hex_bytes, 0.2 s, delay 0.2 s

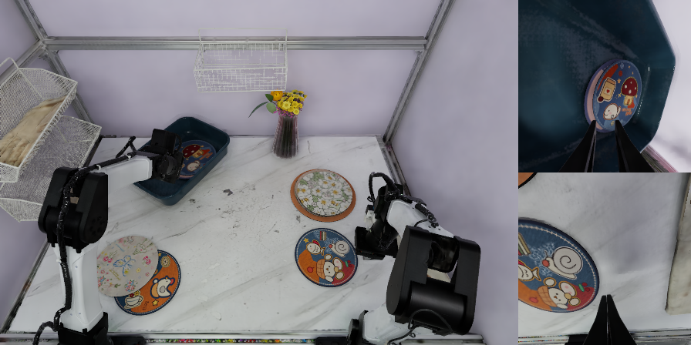R 289 779 357, -5 100 0, 98 5 -17, 0. L -282 757 666, -2 77 64, 28 -61 74, 22. Camera 824, 0 76 64, 100 0 0

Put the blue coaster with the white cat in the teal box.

800800800800800800FFF7FF7FC80A800800800C16
